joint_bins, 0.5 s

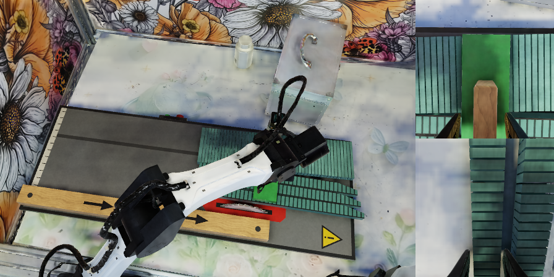R joints -45 101 55 -33 -9 -36, 246 -523 19, 23 -3 -97, -15 -99 0, 36. L joints -59 126 108 -57 -19 -50, 298 -86 98, 41 -4 -91, -12 -99 -1, 48. Camera -37 37 896, 45 3 -89, 3 -100 -2

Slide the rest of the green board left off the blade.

137 100 166 65 130 137 100 138 107 135 108 133 101 121
